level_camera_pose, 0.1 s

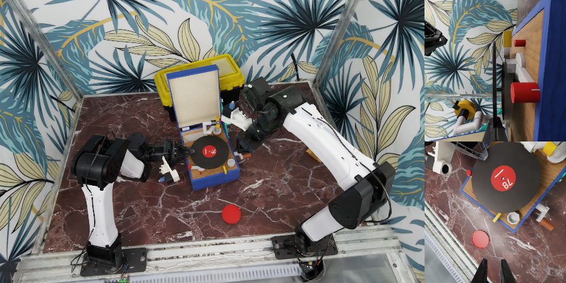R 76 643 396, -41 91 3, 62 25 75, 16. L -87 765 457, 100 -1 4, 1 100 0, 3. Camera 882, -1 84 55, 100 1 0
R519661349459591503562525575016 L478691364600499504501600500003

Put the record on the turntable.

L478693365600498504502600501000
